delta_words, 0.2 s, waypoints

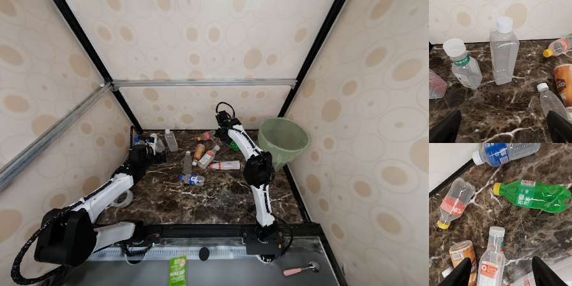R 63 632 569, -2 89 46, 86 25 -45, 69. L -327 621 452, 8 50 86, 100 0 -10, 94. Camera 799, 0 77 64, 100 -1 0

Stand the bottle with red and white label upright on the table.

R left 17 down 24 away 9 tipaway 1 cw 5 tipleft 1 close 1 L right 0 cw 1 open 1
